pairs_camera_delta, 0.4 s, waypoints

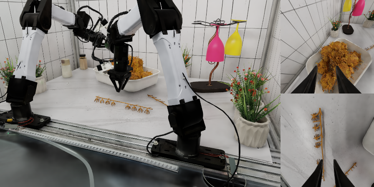R -87 -24 902, -7 87 49, 47 -40 78, 24. L -169 -271 1153, 87 33 37, 19 47 -86, 42. Camera 385, -1 -93 -37

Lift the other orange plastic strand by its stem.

R: position x=+9 y=+3 z=-19 rotation rx=-2.1 ry=-0.2 rz=-1.5 grip=+1 | L: grip=+1
